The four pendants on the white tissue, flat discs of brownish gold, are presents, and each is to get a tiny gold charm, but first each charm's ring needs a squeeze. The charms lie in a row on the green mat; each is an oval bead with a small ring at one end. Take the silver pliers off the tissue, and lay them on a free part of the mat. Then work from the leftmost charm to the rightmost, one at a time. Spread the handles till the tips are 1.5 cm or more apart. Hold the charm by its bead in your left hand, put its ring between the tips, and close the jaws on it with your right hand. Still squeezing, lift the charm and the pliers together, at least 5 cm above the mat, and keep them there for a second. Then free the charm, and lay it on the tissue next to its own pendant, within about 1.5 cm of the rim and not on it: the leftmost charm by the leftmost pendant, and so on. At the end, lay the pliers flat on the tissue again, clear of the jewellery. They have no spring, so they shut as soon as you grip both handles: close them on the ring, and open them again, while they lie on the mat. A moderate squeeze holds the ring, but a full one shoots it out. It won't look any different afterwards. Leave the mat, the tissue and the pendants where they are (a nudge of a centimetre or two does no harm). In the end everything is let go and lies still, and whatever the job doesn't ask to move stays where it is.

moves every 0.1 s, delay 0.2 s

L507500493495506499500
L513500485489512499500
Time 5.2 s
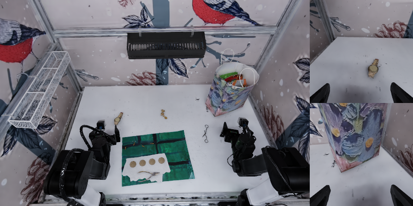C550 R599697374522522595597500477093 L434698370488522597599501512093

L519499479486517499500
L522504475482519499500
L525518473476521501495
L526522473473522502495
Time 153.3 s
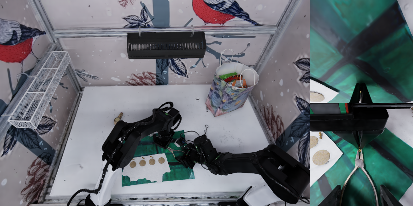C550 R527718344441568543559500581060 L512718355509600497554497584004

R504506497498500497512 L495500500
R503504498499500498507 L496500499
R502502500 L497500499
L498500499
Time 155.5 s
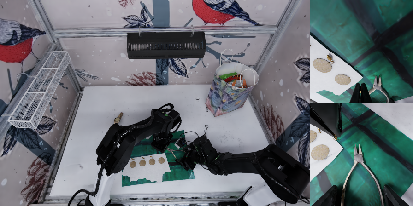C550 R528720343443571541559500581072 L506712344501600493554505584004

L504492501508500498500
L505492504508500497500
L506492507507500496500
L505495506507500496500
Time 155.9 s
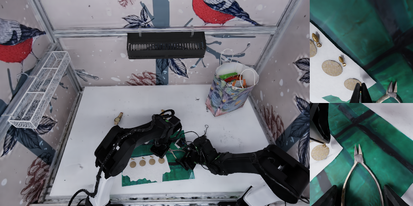C550 R528720343443571541559500581072 L505715341498600494553506584004

L505497506506501496500
L505497505506501496500
L505494506506501496500
L505492506506501497500
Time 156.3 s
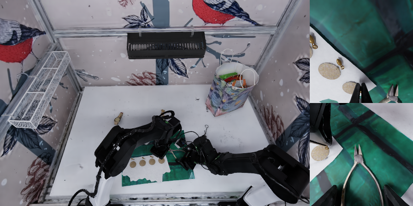C550 R528720343443571541559500581072 L505717341498600495553505585004

L505490506506501497500
L505490506505501497500
L505490505505501497500
L505490505505501497500
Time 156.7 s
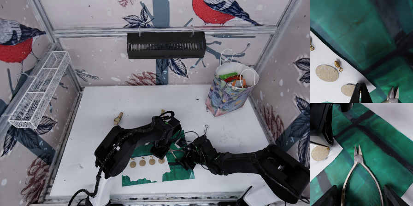C550 R528720343443571541559500581072 L505717342499600496553504585004

L505490505505501497500
L503491504504501498500
L501495502
hold
L499502499
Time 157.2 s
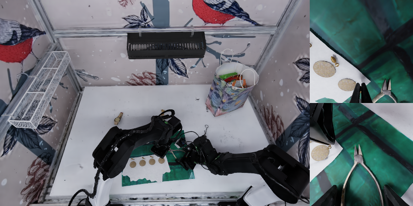C550 R528720343443571541559500581072 L506714343501600501554499584004

L500502499
hold
hold
hold
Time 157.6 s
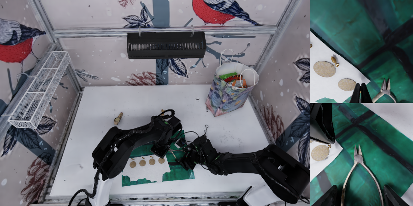C550 R528720343443571541559500581072 L506714343501600501554499584004

L499503500
L498505501
L498508500
L498510500
L498509501
L499508501
L499508501
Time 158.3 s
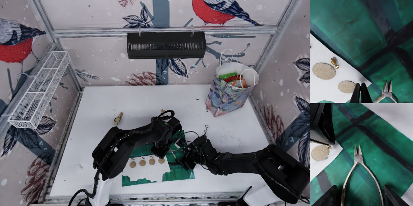C550 R528720343443571541559500581072 L506716343501600501554499584004

L499508501
L498507501
L498506501
L498506500
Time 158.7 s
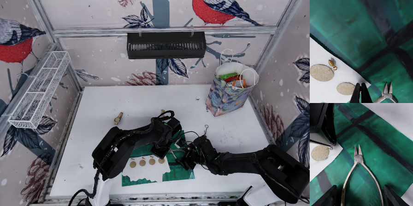C550 R528720343443571541559500581072 L506716343502600502554498584004

L498507500
L498507500
L498506499
L498506499
L498505499
L499503499
hold
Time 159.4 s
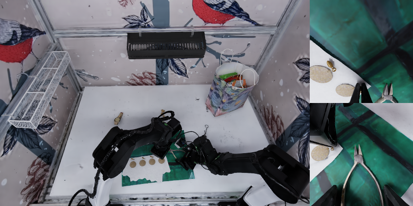C550 R528720343443571541559500581072 L506718343501600501554499584004

hold
hold
R500500500500500500489 L500500500500499500508
R500500499500500500489 L500501500500499500508
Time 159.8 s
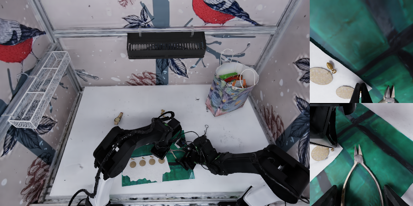C550 R528720343443571541559500581072 L506718343501600501554499584004

R500500499500500500481 L500500500500500500506
R500500500500501500487
R500500500500501500493
hold
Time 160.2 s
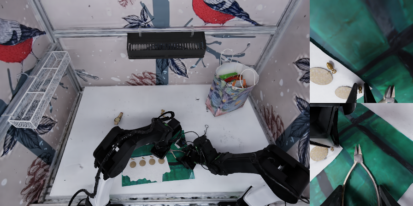C550 R528720343443571541559500581050 L506718343501600501554499584012

hold
hold
R500499500500500500491 L500497500
R500499500500500500491 L500494500
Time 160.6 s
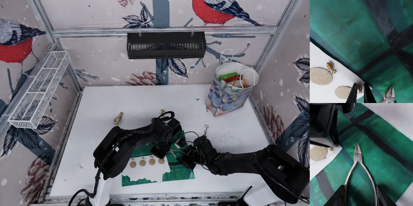C550 R529720344443571542559500581048 L506718343501600501554499584012

R499499500499500500494 L500490500
R499499500499500500495 L500485500
R499489499500499500495 L500480501
R498479499500498500505 L502475502
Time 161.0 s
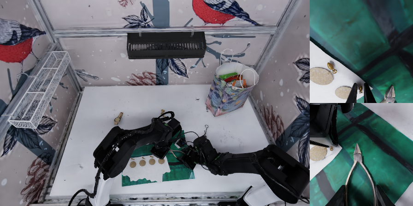C550 R529720344443571542559500581046 L506718342500600500554500584012

R497470499500497500500 L502463502
R495462501501496501500 L501453502
R491462500501495502500 L486454499501500498507
R490468495500493501500 L470458496502501498507
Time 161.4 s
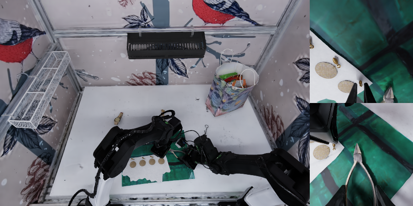C550 R529715343444572541559500581046 L506713343499600499554502584012

R489475493500493501500 L462466494
R480481485500488501500 L457475492500502499507
R472483480501484501500 L457482492500503499507
R466483478502481502500 L457485491500504499500
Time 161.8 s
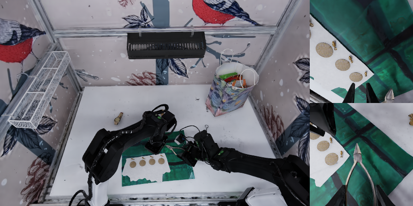C550 R527709341443573538556501583046 L497704342501600500553499584021

R462484477502479503500 L457483492501504499507
R460488477502479503500 L459482493502505498507
R460492476501479502500 L459483493502505498500
R460492475501479503500 L458484492501505498507
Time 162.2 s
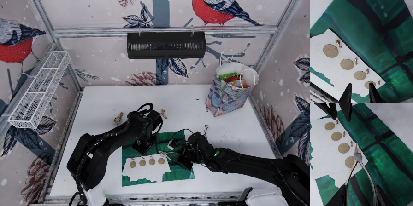C550 R517706334437573527540501592046 L482702340500600499554501584030

R460491476501479503500 L457485492501506499507
R461491477501479504500 L459486492501506499500
R468497482502483504500 L459486491501506499507
R476503486502486504500 L458486491501506499507
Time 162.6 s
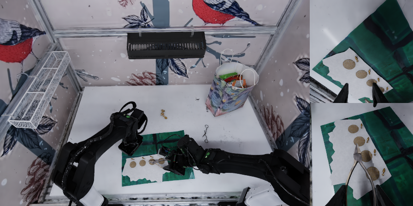C550 R506707326433573514522502598046 L468699339501600500555500583037

R481507490502489504500 L459487491501506499500
R484507495502491504500 L462487490501507499507
R486506497502493505500 L467488491501507499507
R489504498502494505500 L473489492501507499500
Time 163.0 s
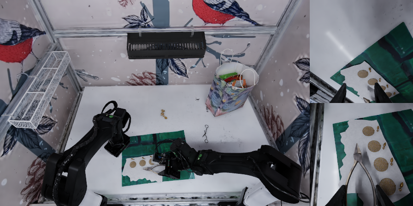C550 R502712322433574507513502599046 L454697337501600500556500583046

R490503498502494505500 L478491493501506499500
R492503497501494504500 L483492493501506499500
R493503497501495504500 L487492494501505499500
R494504497501495504500 L493492495502504499500
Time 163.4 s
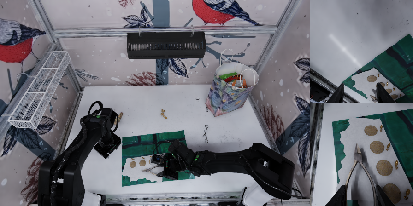C550 R500715322432573506511501599046 L445696336501600499559500581049

R495505497501496504500 L497493496502503499500
R495505497501496503500 L499493497502502499500
R495505497501496503500 L500493498
R494504498501496504500 L500493498
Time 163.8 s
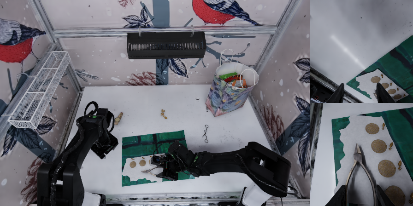C550 R500718322432573506510501599046 L444696335501600499561500579049

R495503497501496504500 L500493498
R495502497501496503500 L500494498
R496501497500496502500 L500496499
R497500497500496502500
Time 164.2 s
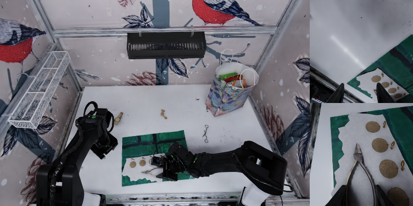C550 R500719322431572507510501599046 L444694334501600500561499579049

R497500496500496502500
R497500496500496501500
R497500496500496501500
R498500497500497501500
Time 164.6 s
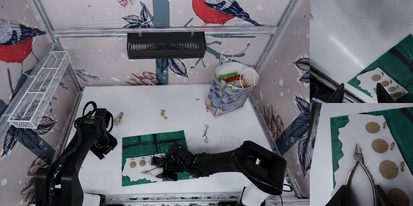C550 R500719322430572506510501600046 L444694334502600500561499579049

R498500498
hold
hold
hold
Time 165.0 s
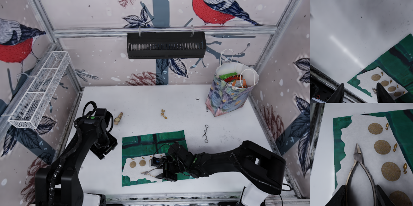C550 R499719322430571504507501600046 L444694334502600500561499579049

hold
hold
R500500500500500500514
R500499500500500500507
R500500501500500500508
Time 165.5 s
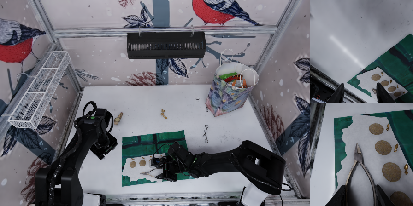C550 R499719321430571504507501600053 L444694334502600500561499579049

hold
hold
hold
hold
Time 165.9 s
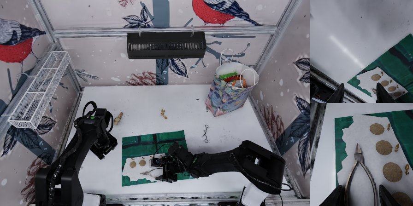C550 R499719321430571504506501600057 L444694334502600500561499579049

hold
R500494501
R500489501
R500482501
R501474501
R501467501
R501464501
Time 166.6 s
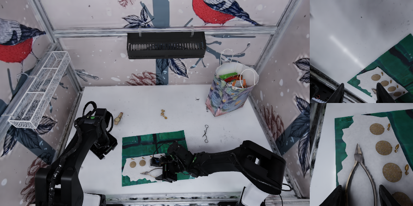C550 R499716321430571503506501600057 L444694334502600500561499579049

R502465500
R505466498
R520470497
R533474496
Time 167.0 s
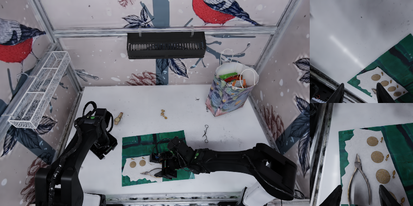C550 R498705322429570504506500600057 L444694334502600500561499579049

R534482496
R541491495498500498509
R546499491497499497509
R550501490497499497505
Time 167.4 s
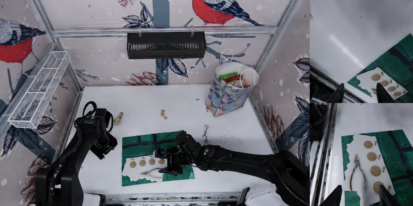C550 R506697323428569506507499600064 L444694334502600501561498579049

R550497490498499498505
R549495489498498498505
R548498488498497498500
R548500486497497497505
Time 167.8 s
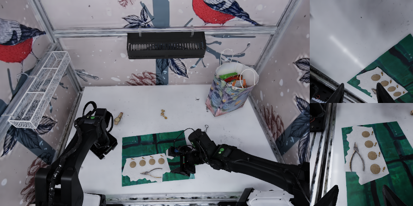C550 R519695323428569508509499600070 L444694334502600501561498579049

R548501484496496497500
R545501483496496498500
R533503482496495498500
R527503481496495499500
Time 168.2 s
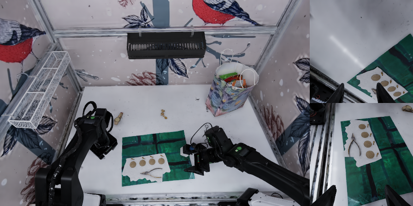C550 R533692324429569509511498599075 L444694334502600501561498579049

R523503482496495499500
R523501485496496499500
R520500486497497500500
R515498487497496500500
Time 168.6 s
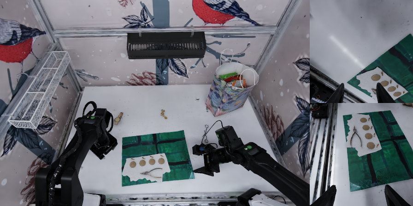C550 R542692322430571507509500600075 L444694334502600501561498579049

R512495489498497501500
R510494490499497501500
R510495491
R510495491
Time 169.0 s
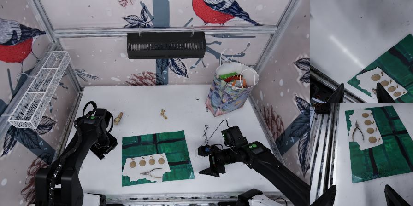C550 R545692321430571505508501600075 L444694334502600501561498579049

R509494491
R505494491
R502495491
R501496492
